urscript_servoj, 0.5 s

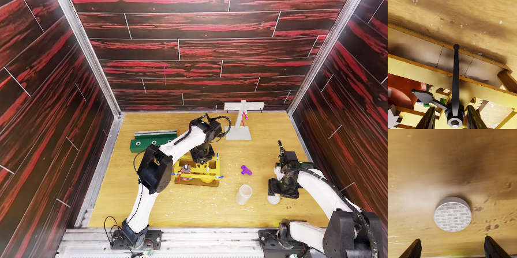R joints -1 69 39 -61 0 6, 166 -308 63, 0 0 -100, -13 -99 0, 68. L joints -41 125 110 -77 1 -57, 312 30 99, -3 1 -100, 27 -96 -2, 31. Camera -124 62 885, 63 0 -77, 0 -100 -1
servoj([-0.0252, 1.2020, 0.6850, -1.0617, -0.0032, 0.1000]) # right
rq_move(70) # right
servoj([-0.7175, 2.1748, 1.9243, -1.3508, 0.0250, -0.9901]) # left
rq_move(170) # left

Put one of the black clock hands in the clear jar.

servoj([-0.7220, 2.1517, 1.9078, -1.3232, 0.0186, -0.9948]) # left
rq_move(171) # left
